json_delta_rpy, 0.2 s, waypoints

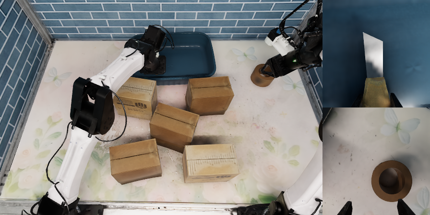R 492 -368 119, 42 24 -88, 49 -87 -1, 55. L 563 55 21, 44 -15 -89, -9 -99 13, 32. Camera -2 10 715, 48 3 -88, 2 -100 -2

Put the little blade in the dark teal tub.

{"right": {"position": {"x": -0.8, "y": 0.9, "z": 0.8}, "rotation": {"roll": 0.3, "pitch": 0.0, "yaw": 0.0}}, "left": {"position": {"x": 10.7, "y": 0.5, "z": 0.7}, "rotation": {"roll": -0.7, "pitch": -2.8, "yaw": 1.5}, "grip": 0.00}}
